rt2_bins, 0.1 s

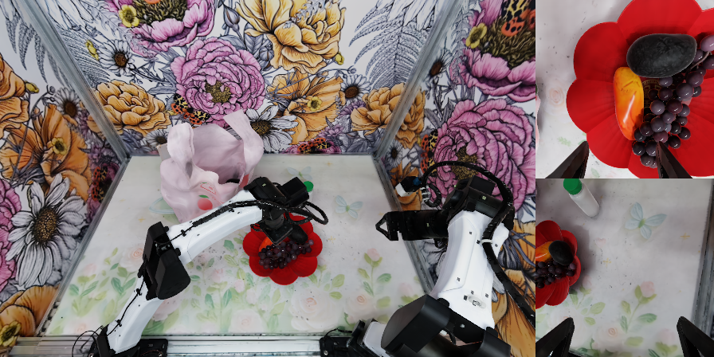R 258 -403 223, 47 24 -85, 17 -97 -18, 94. L 303 -82 119, 23 -4 -97, -75 -64 -15, 62. Camera -63 -60 797, 64 -1 -76, -1 -100 0

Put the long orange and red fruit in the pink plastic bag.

0 128 128 128 128 128 128 0 128 128 128 128 128 128 87
